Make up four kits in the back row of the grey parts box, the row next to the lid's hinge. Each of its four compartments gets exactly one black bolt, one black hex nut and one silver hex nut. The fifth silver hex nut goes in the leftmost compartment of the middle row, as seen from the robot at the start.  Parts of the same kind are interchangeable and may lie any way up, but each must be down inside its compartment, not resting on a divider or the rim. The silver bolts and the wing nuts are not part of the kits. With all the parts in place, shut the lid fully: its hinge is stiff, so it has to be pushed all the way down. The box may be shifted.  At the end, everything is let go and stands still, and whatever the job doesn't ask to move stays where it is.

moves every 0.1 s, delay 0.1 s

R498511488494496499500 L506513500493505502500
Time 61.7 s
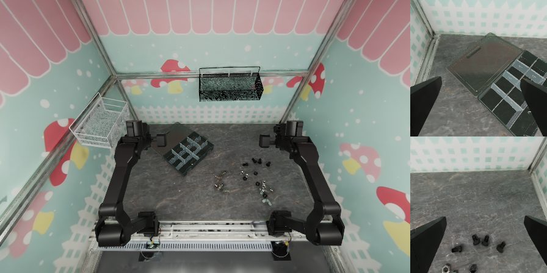C551 R586657373501565576600500498086 L431654373498563578600500503087

R497522477489493497500 L512527500487511505500
R495531467484489496500 L517534500483515507500
R494535462481488496500 L517535500482515507500
R494537459480487496500 L517535500481515507500
R493536459481486496500 L517536500481515506500
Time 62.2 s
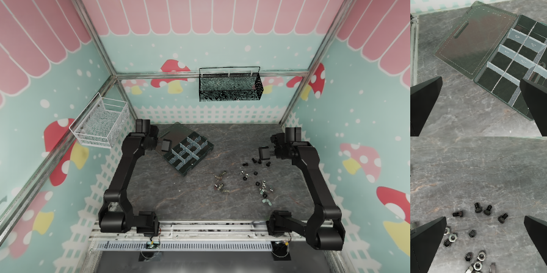C551 R584670359495581558599497514086 L437668373504580560598508482086

R493536459481487496500 L517534499482515506500
R493536459480487496500 L517535499482515507500
R495531465483489496500 L517535499482515507500
R497525472487491497500 L517535500482515507500
R498512486494495499500 L517535499481515507500
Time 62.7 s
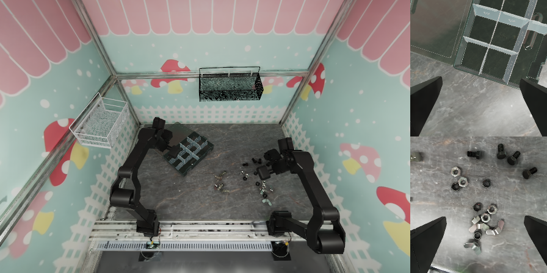C551 R581686339491596527593499536086 L446686372507595529588508454086

R500503496 L517534499482515507500
L515532500483514506500
L513529500485513506500
L507517499491507504500
L502505500497502501500
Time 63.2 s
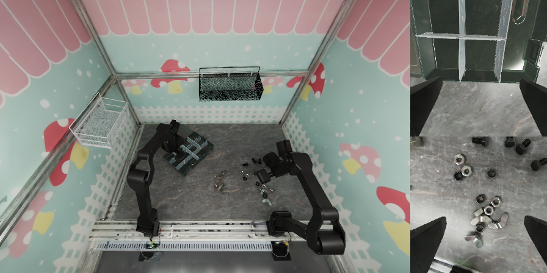C551 R581689337491597523592500538086 L454701371500600500574501432086

hold
hold
hold
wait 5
L502512503505499495500
L504524505510498490500
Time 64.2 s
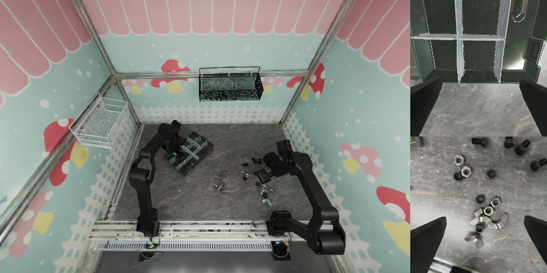C551 R581688337491597524592499538086 L454703371500600500573500432086

L503528504508499492500
L501525503505499495500
L501523501
L501523500
L500512501500500500470
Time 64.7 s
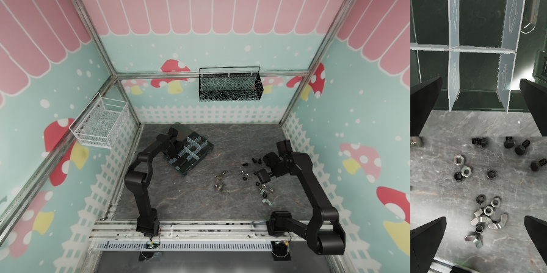C551 R581688337491597524592500538086 L455715373510599510575499434086

L500505499500500500470
L500500501501500500483
L500500500500500500492
L500499500500500501492
L500500500500500500492
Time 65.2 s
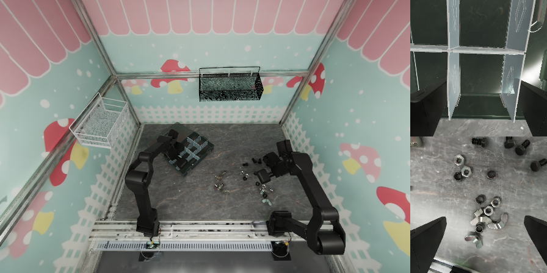C551 R581688337491597524592500538086 L455717373510599510575499434064

hold
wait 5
L511500502500503500490
L523500504500505500490
L533499505500507500490
L536499506500508500490
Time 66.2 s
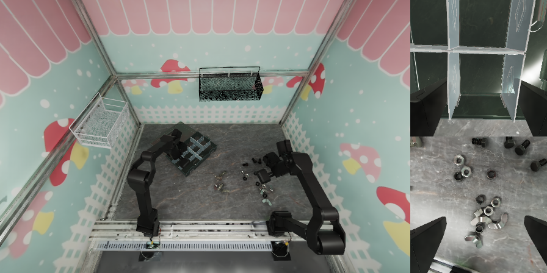C551 R581688337491597524592500538086 L460717374510599509572499430064

L537500507500508500490
L538500506500508500490
L538500506500508500490
L538500506500509500490
L538500506500508500490
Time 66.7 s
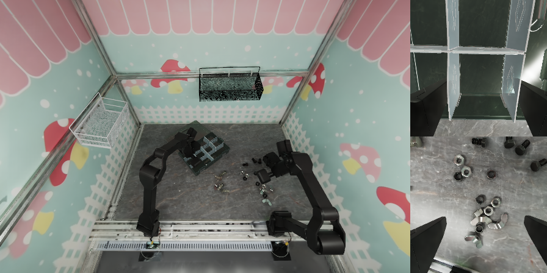C551 R581688337491597524592500538086 L479717377511599508562499421064

L537500506500508500490
L537500506500508500490
L536500506500508500490
L532501504500507500490
L527500504500506500490
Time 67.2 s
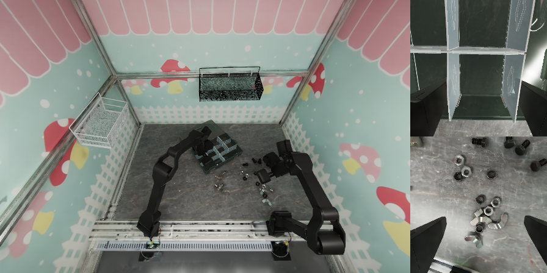C551 R581688337491597524592500538086 L497718380512599507550500413064

L515501501500504500517
L505501500500501500517
L500501500499500500512
hold
hold
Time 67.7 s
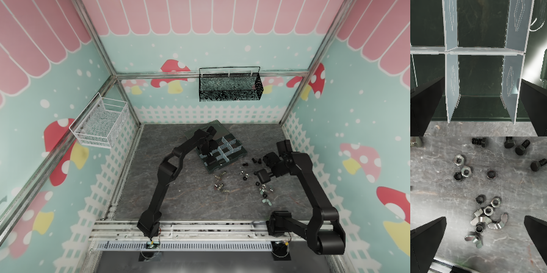C551 R581688337491597524592500538086 L502718380512599506546499411079

hold
hold
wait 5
R489509509497502499460 L500485499
R479518518494505498460 L500471499
R468529529492508498461 L492465498503497497460
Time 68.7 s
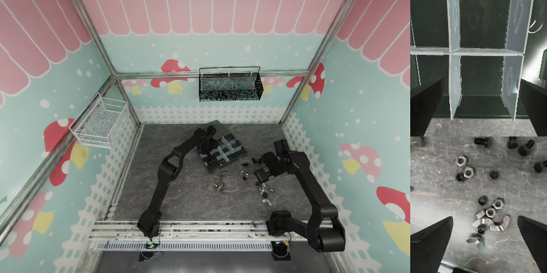C551 R578691339491597521593500538060 L502715381512599506546499411079

R462535535491509497482 L484466496506493495460
R460541535489509497500 L473476495509487492460
R463544533489510497500 L465483492511484490481
R474538525491508497500 L462488491512483489500
R481531518494506497500 L462487491512483488500
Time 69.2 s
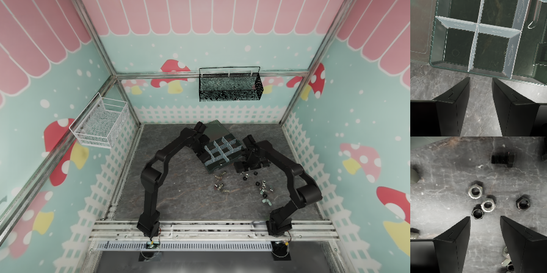C551 R560710354499600505597500522032 L490701378521595522562504421024

R490516510497503499500 L462487492512483488500
R497505504 L462486491512483488500
L461487491511482489500
L461486491512482489500
L465488492511485490500
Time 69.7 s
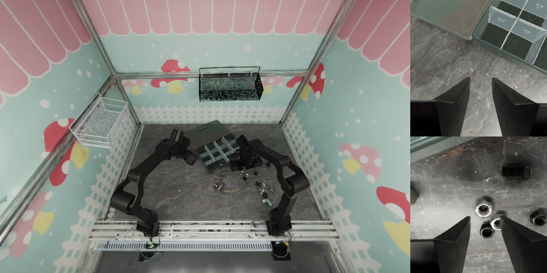C551 R557716358501600501598499519032 L471694374528583548584504445023

L469489493510486491500
L483494495505492495500
L495498498501498498500
hold
hold
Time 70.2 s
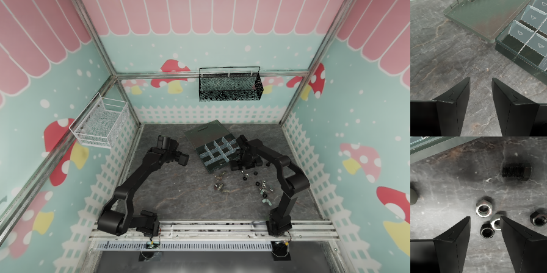C551 R557715358501600501598499519032 L461690372528574561591500459023

hold
hold
R500510499
R500520500500498499500
R500521499
R500517500
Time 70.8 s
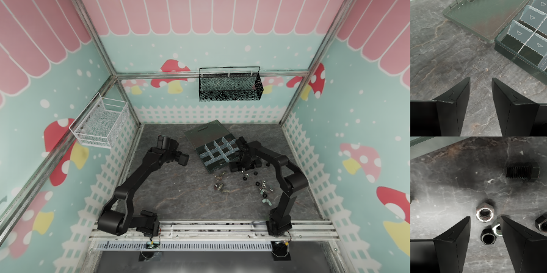C551 R557720358501600501598499520032 L461690372528574561591499459023

R501515500
R500515499
R500508499500500500468
R500503500500500500468
R501500499499500500480
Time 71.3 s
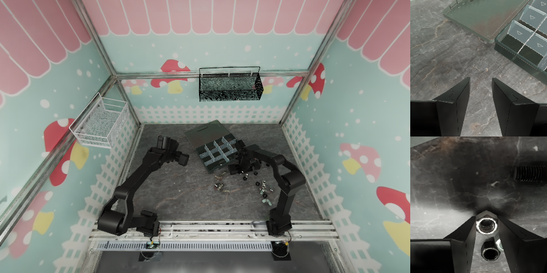C551 R557726357501600501598498521019 L461690372528574561591499459023

R501500500500500500482
R500500500500500500482
R500501500500500500482
R500492500
R500484499
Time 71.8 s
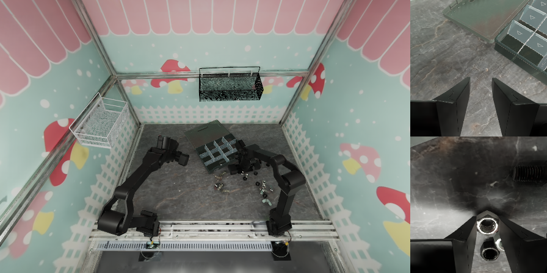C551 R557726358501600501598498521019 L461690372528574561591499459023

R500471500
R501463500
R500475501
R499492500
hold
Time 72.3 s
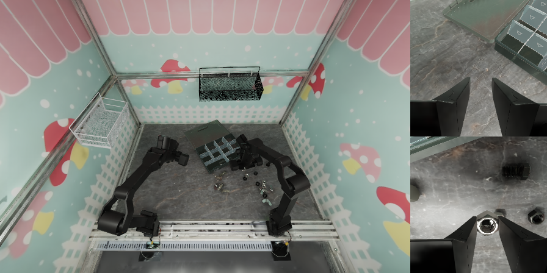C551 R557714358501600501598498521019 L461690372528574561591499459023

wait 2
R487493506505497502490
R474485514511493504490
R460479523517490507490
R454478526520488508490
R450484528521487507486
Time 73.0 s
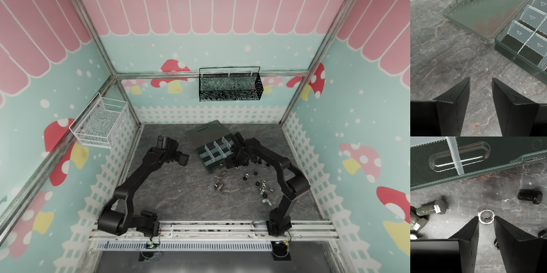C551 R546709364494598517595501530007 L461690372528574561591499459023

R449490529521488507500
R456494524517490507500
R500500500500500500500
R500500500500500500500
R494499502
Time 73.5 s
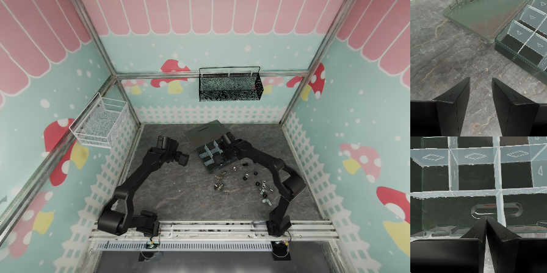C551 R530706372483592536590500543000 L461690372528574561591499459023

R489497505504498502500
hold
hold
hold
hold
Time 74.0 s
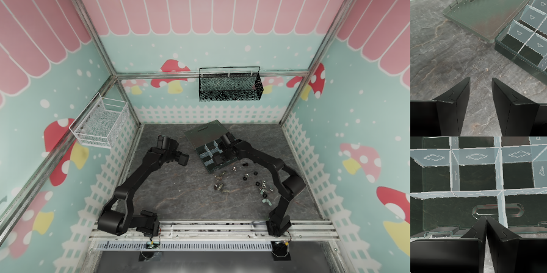C551 R528706373482591538590500544000 L461690372528574561591499459023

R513502495493505498532
R526506488485509495532
R535510484480512493524
R537512483480512492500
R530515486481512493500
R523517490481512493500
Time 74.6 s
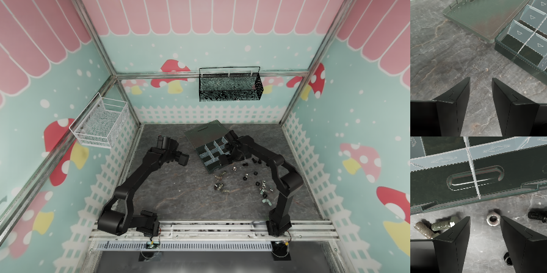C551 R542710367496599514596500529032 L461690372528574561591499459023

R511511495489507496500
R504504498496503499500
hold
hold
hold
